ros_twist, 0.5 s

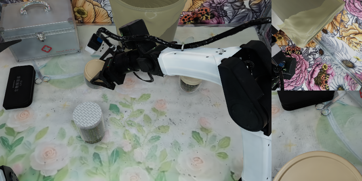R 358 109 142, 19 81 -56, 98 -22 2, 82. L 334 294 349, 64 -72 -28, 63 27 73, 94. Camera -120 -3 704, 58 -1 -81, 0 -100 1

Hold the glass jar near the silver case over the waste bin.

right_twist: {linear: {x: -0.012, y: -0.054, z: 0.066}, angular: {x: 0.29, y: -0.11, z: -0.26}}
right_gripper: {position: 0.061}
left_twist: {linear: {x: -0.045, y: -0.070, z: 0.012}, angular: {x: 0.01, y: -0.02, z: -0.26}}
left_gripper: {position: 0.094}
